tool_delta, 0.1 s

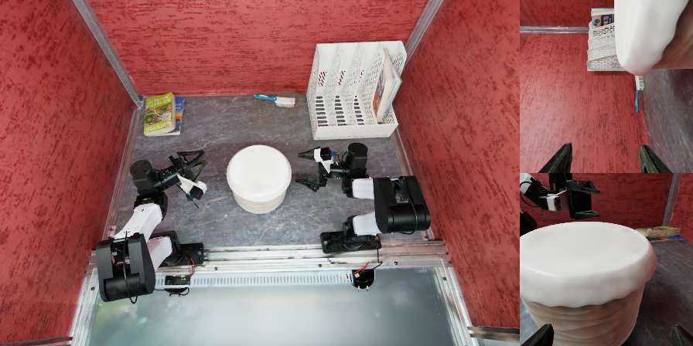R 130 803 439, -99 8 14, 14 -1 99, 89. L -196 750 445, 80 6 60, -3 100 -5, 51. Camera 957, -1 89 46, 100 1 0

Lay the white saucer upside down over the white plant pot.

R497508495495500502500 L496492497502500504501
